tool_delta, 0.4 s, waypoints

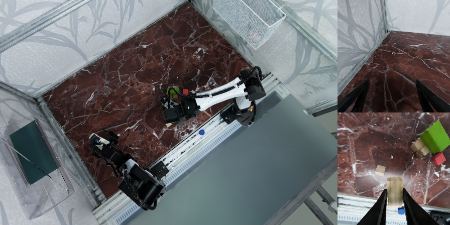R 41 965 249, -18 97 17, 64 -1 77, 28. L -359 994 132, -74 40 54, 59 0 81, 92. Camera 1064, 0 96 26, 100 0 0

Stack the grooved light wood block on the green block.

R595581506514501446489 L500500500
